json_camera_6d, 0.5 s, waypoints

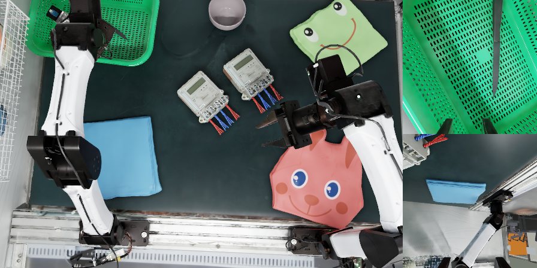R 146 1 707, -70 28 66, 29 95 -10, 40. L -289 -260 843, -24 -27 93, 56 -82 -9, 27. Camera 940, 0 -13 -99
{"right": {"position": [0.146, 0.001, 0.707], "rotation": [0.655, -0.121, 0.746, 0.292, 0.951, -0.102], "gripper": 0.040}, "left": {"position": [-0.289, -0.260, 0.843], "rotation": [-0.793, -0.500, -0.348, 0.559, -0.824, -0.091], "gripper": 0.027}}

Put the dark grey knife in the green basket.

{"right": {"position": [0.146, 0.002, 0.707], "rotation": [0.656, -0.120, 0.745, 0.291, 0.951, -0.103], "gripper": 0.040}, "left": {"position": [-0.287, -0.283, 0.822], "rotation": [-0.794, -0.454, -0.404, 0.557, -0.810, -0.185], "gripper": 0.028}}
